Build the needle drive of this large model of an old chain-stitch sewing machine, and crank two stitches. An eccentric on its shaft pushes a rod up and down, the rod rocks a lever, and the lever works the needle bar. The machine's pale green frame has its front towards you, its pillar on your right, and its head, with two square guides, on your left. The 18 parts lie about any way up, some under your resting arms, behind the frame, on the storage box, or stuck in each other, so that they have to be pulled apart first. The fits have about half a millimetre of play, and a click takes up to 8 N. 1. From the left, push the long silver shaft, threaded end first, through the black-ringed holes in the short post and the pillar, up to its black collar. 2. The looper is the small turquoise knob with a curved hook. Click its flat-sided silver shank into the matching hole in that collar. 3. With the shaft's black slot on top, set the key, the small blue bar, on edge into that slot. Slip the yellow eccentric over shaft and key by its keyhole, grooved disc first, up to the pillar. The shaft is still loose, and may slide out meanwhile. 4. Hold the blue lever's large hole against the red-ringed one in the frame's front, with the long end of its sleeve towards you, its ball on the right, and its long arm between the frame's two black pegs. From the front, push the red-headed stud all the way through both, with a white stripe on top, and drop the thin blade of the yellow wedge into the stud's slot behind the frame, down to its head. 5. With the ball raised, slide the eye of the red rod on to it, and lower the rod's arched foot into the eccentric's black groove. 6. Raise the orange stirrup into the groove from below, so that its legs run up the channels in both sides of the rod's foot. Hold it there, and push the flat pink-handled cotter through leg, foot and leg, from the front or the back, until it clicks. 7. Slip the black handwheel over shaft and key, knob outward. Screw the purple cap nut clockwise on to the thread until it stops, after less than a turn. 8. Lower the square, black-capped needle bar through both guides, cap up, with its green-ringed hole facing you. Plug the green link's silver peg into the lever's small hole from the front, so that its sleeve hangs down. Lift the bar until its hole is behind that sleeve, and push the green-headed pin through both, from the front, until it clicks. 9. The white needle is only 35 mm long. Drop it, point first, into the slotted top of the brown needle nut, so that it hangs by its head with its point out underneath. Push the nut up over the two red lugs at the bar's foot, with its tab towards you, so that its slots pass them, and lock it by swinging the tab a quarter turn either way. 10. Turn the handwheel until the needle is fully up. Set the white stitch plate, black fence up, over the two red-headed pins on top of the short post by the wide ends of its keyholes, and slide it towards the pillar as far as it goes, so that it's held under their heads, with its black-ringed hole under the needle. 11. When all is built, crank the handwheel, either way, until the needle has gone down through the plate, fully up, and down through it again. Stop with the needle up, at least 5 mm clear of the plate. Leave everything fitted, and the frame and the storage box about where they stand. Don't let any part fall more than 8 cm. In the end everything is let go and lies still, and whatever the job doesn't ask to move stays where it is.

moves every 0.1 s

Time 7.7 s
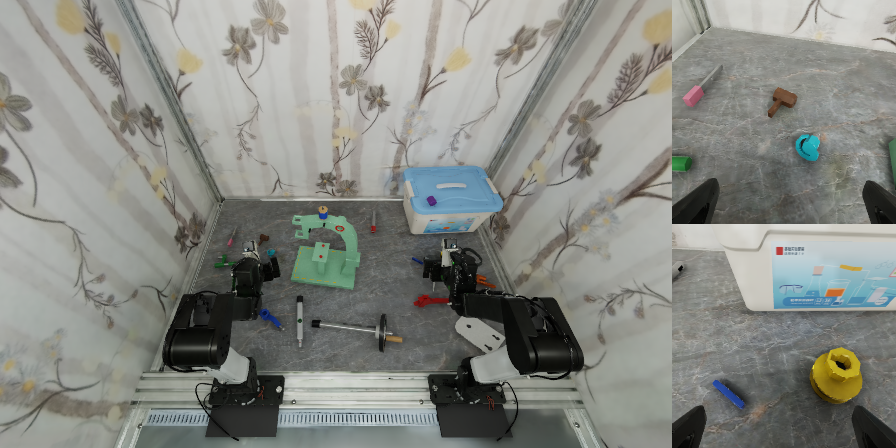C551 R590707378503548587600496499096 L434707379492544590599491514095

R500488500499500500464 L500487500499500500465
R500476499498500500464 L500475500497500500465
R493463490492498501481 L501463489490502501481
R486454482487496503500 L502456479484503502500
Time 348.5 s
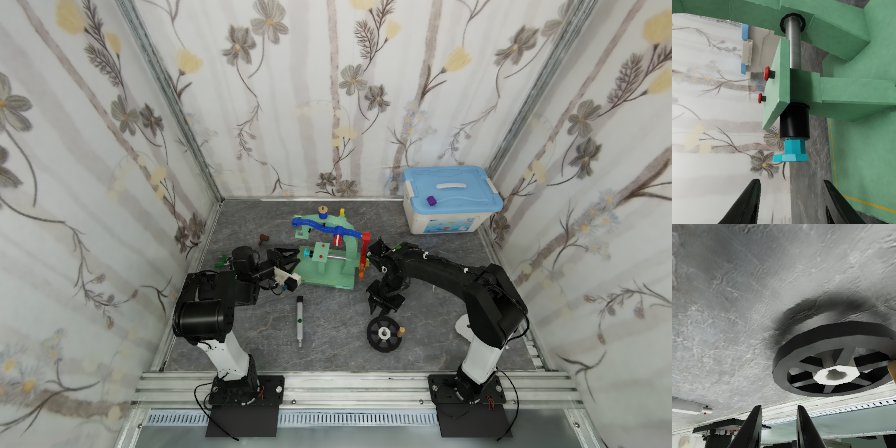C551 R530710328476591468578499437023 L469698375580520556496596472041

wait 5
R497506497500498500500 L506500505503499500500
R495512494500496500500 L513502510505499499500
R495511495500496501500 L511503510505499499500
R494514496501496501500 L509506513503497499500
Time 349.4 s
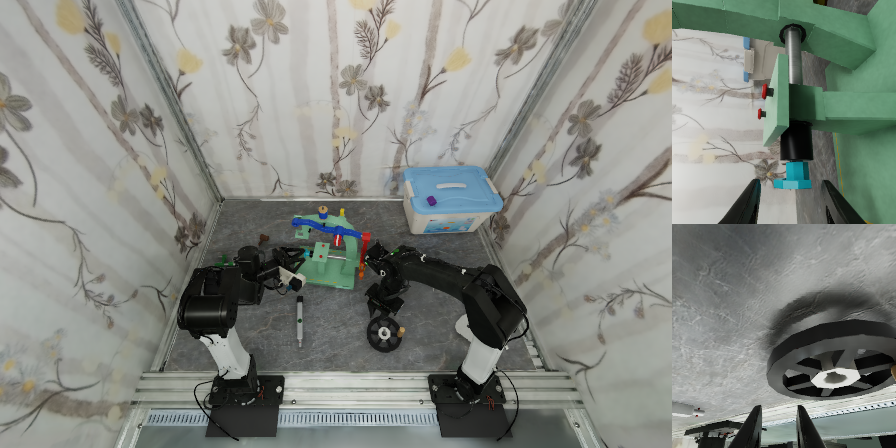C551 R530711326477591467579498439023 L473698376582518555495597476041

R494515498501497501500 L507503514502496499500
R494517497500496501500 L507502515501496499500
R494515498500497500500 L506503512500497499500
R495514499 L500505509499496499500
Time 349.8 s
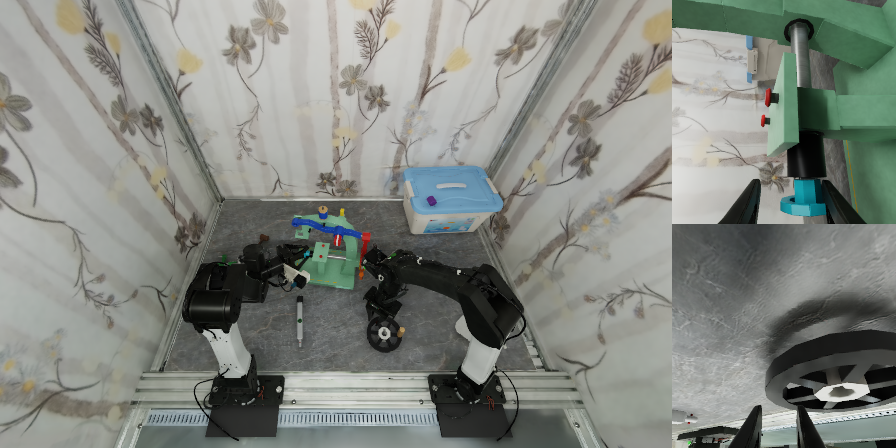C551 R528715324477592467581499441023 L476697379582516555496598478041

R495513499 L498506506498496500500
R496513499 L497506504498496500500
R496514499 L497506504498497500500
R496514499 L497506503498497499500
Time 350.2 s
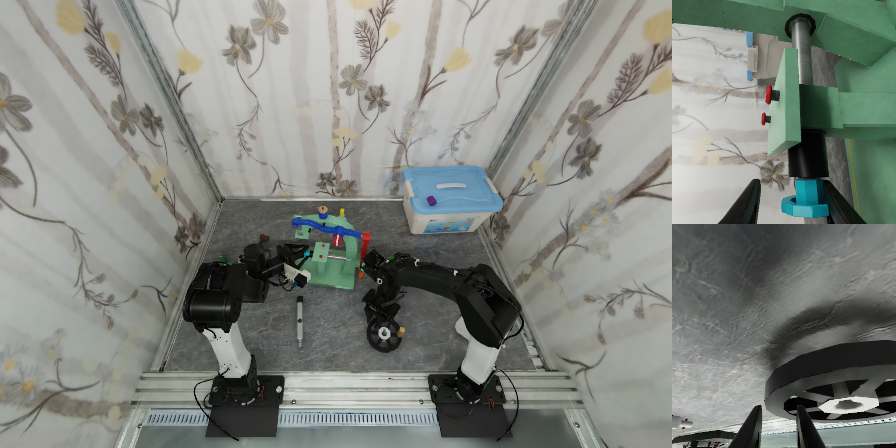C551 R528717324477592467582499442023 L476697379581516556496598479041

R496512499 L497506503498497499500
R497509500 L498506503498498499500
R497507501 L498505501
R498506501 L499502500
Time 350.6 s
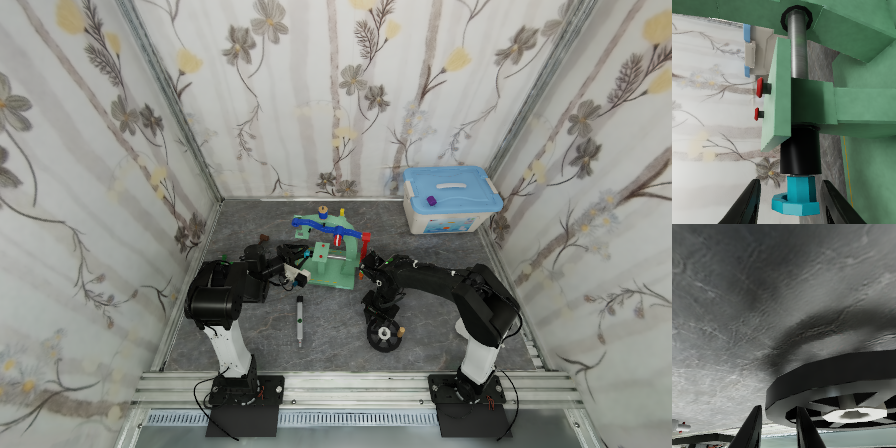C551 R527718323477592467582500443023 L476699380580516557497597477041

R498506501
R498506500
R499505500
R499502500
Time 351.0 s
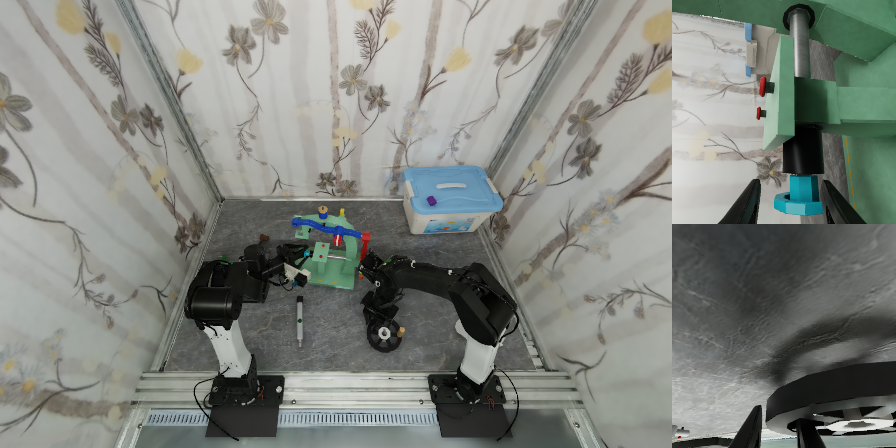C551 R527720323478592467582499443023 L476699380580516558497597477041

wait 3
L500502499
L500503498
L500503498
L501502498
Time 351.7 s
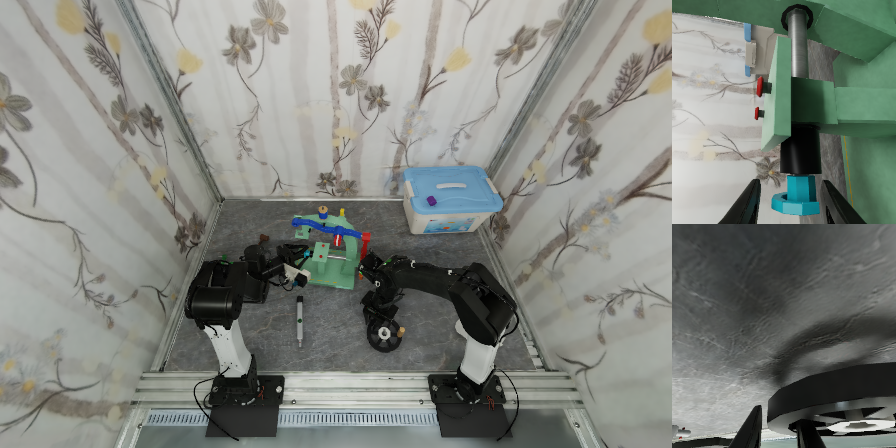C551 R527720324478592467582499442023 L476699380580516558497597477041

hold
hold
hold
R500500500500500500477 L500501500500500501470
R500500500500500500477 L500500500500500501470
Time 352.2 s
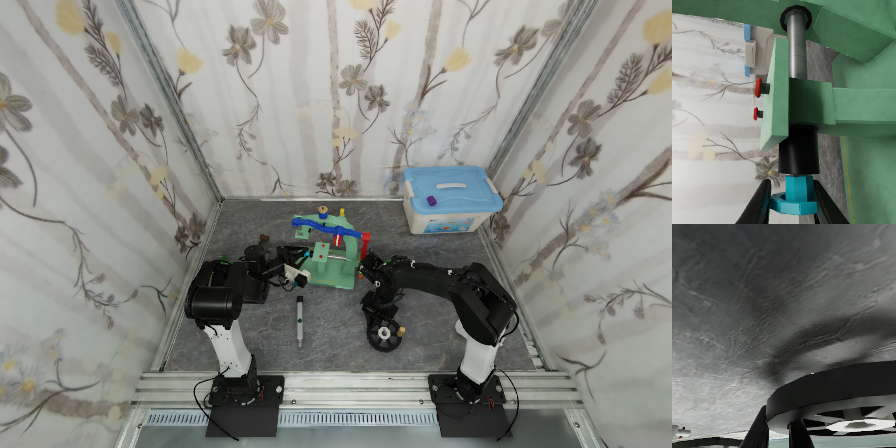C551 R527720324478592467582499442014 L476699380580516558497597477026

R500500500500500500487 L500500500500500501484
R500500500500500500488 L500500500500500500488
R500500501500500500488 L500500500500500500488
L500500500500500500488
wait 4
R500489501 L503500498500501500490
R500478501501499500490 L507500496500503500490
R500473502506493500490 L507500496
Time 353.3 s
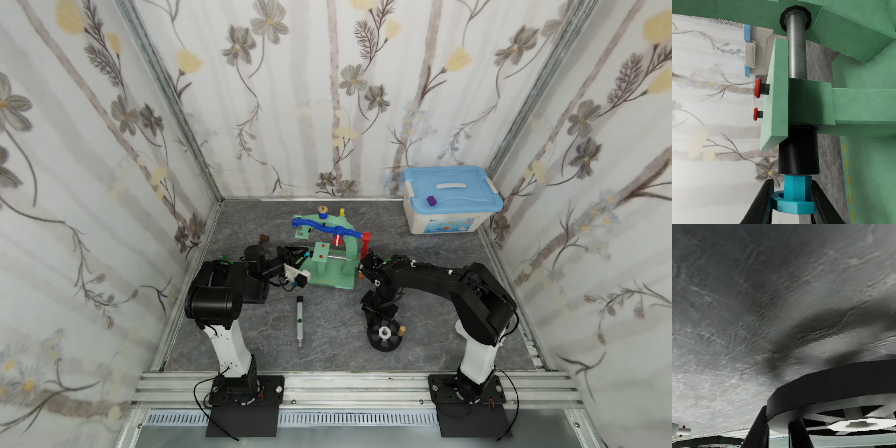C551 R527718324478592466582498442013 L476699380580516558497597477024

R500470502512488501490 L506500496
R502472504517483501490 L506500496
R504472507519480502490 L506500496
R505476513521479502490 L506500496
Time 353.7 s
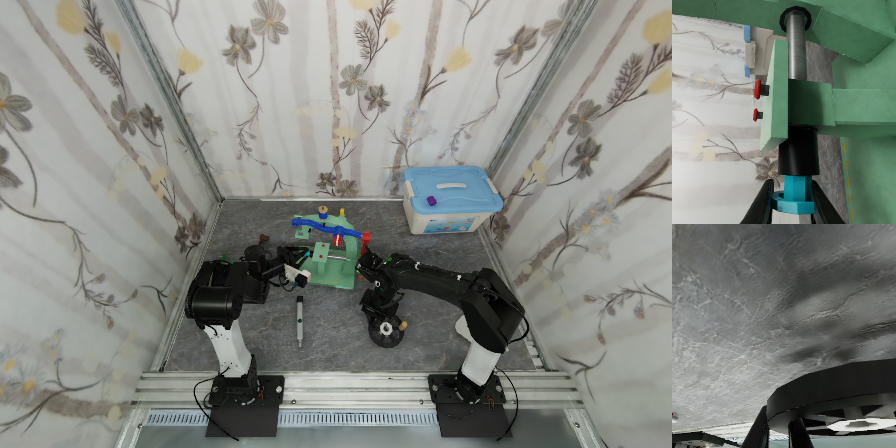C551 R527714324483595475589504455013 L476699380580516557497597477024

R505480517521479502490 L506500496
R505482518522478502490 L505500497
R504483519523478503490 L504500497
R504484520524477503490 L504500497
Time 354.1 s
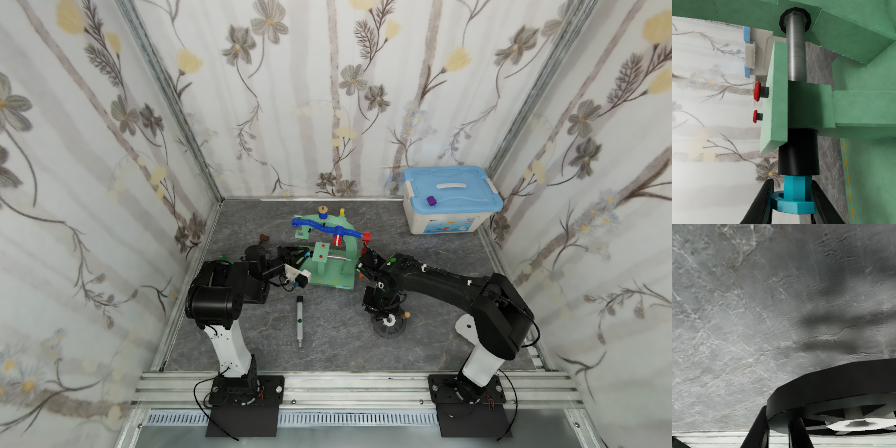C551 R529711328487598489596510474013 L476699380580516557497597477024

R504486520524477503490 L504500497
R504487521524477503490 L504500497
R504487522524477503490 L504500497
R504487522525477504490 L503500497
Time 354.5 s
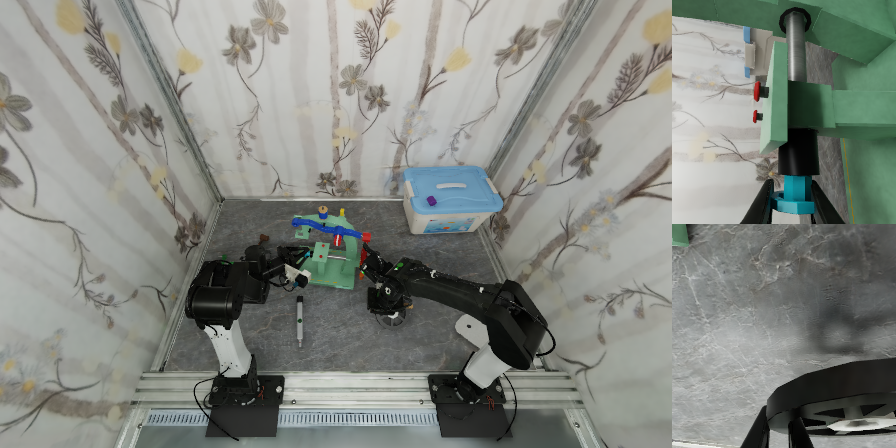C551 R532710331488599503599512497013 L476699380580516557497597477024

R503486522525477504490 L503500497
R503485523526477504490 L503500497
R502484525526478505490 L503500497
R502484525527478505490 L503500497
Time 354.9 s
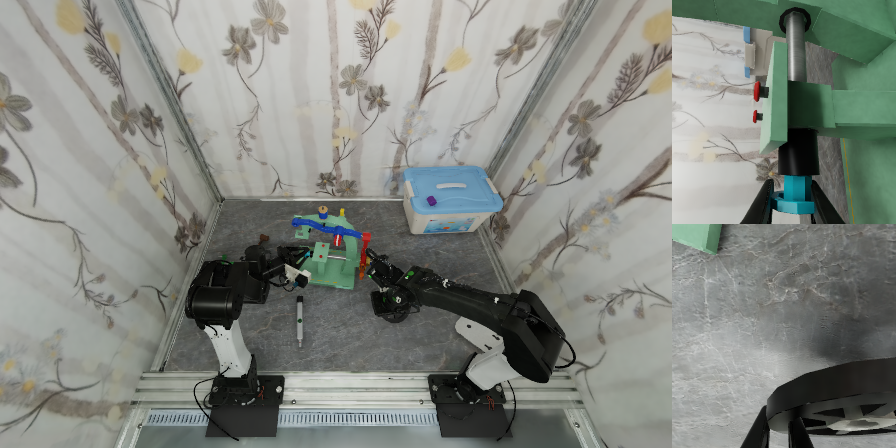C551 R535710333484597517597512521013 L476699380580516557497597477024

R502483525527478505490 L503500497
R503482526527478505490 L503500497
R502481526528478506490 L503500497
R502481526528478506490 L503500498
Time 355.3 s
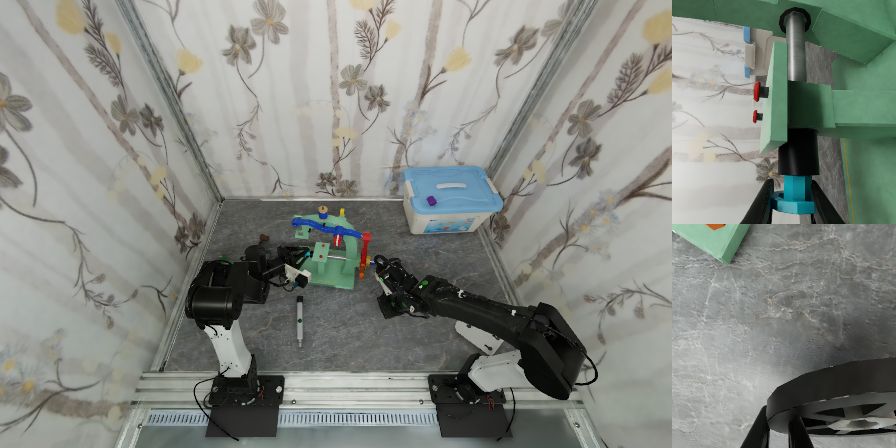C551 R539710336478593530590508542013 L476699380580516557497597477024

R502481525529478506490 L503500498
R501479526529478506490 L503500497
R500478526530478507490 L503500498
R498477525530477507490 L503500497
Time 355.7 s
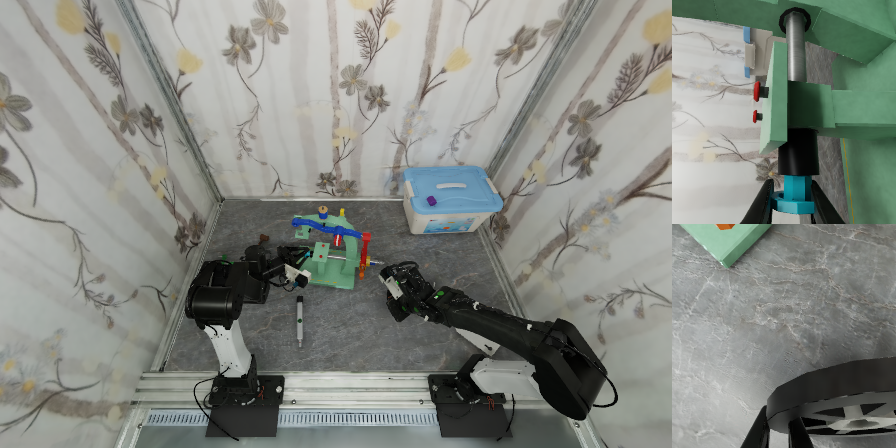C551 R544711339471586541581499559013 L476699380580516557497597477024

R496476525530476508490 L503500498
R495476525530476508490 L503500498
R494475525530476508490 L503500498
R494474525531475508490 L503500498
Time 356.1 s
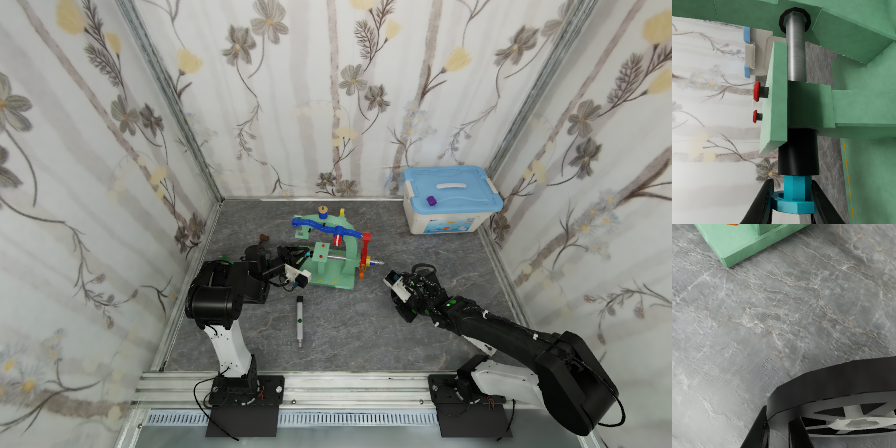C551 R548713343461578549568489572013 L476699380580516557497597477024

R493472525532475508490 L503500498
R492471525533474508490 L503500497
R491470524534474508490 L503500498
R491471523534473507490 L503500497
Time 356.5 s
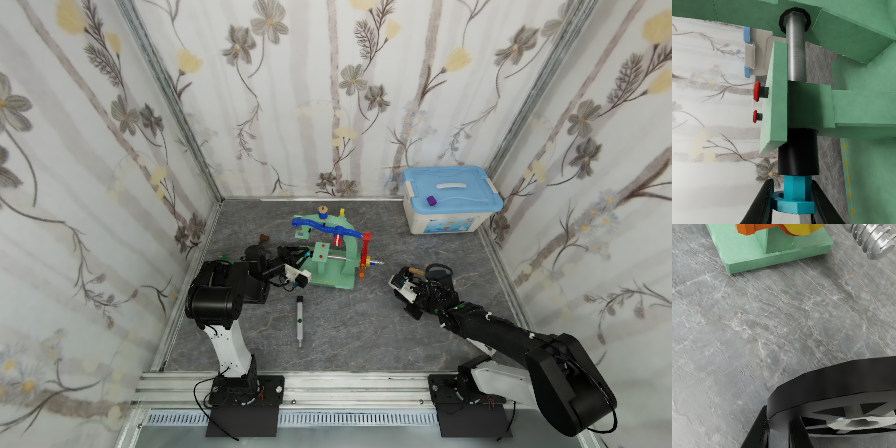C551 R551713347449567554554477581013 L476699379580516557497597477024

R492474522534473507490 L503500498
R491474521535473506490 L503500498
R491473521536473506490 L503500498
R491471520536473506490 L503500498
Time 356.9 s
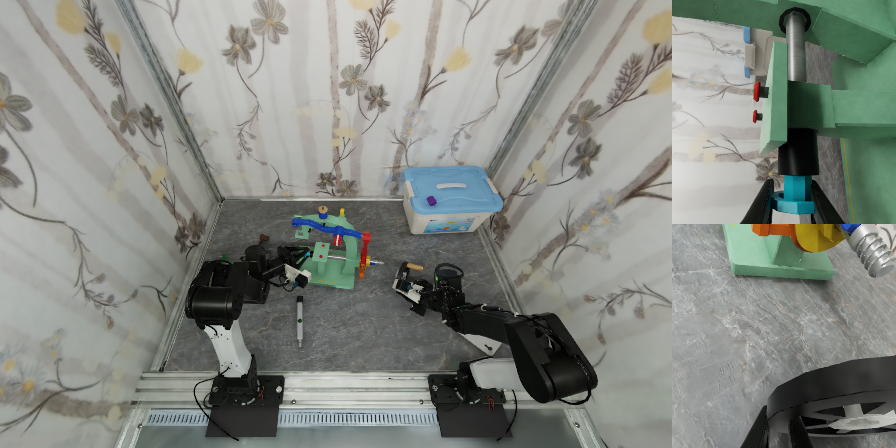C551 R552715351436556553539464585013 L476699379580516557497597477024

R492471520537473506490 L503500497
R493471518537474505490 L503500498
R492471518537474505490 L503500497
R488469518538474505490 L503500498
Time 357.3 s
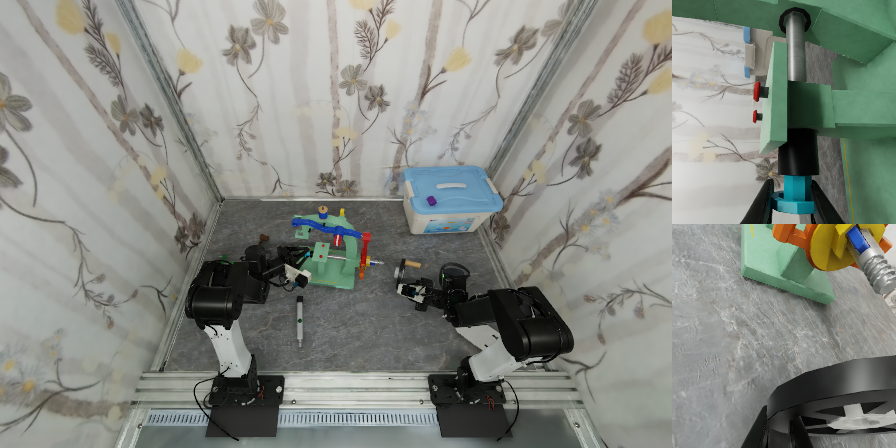C551 R553717355425544549524449583013 L476699379580516557497597477024

R485467518538474504490 L503500498
R483468513532480504490 L503500498
R484469509526485504490 L503500498
R485473506520490503490 L503500498
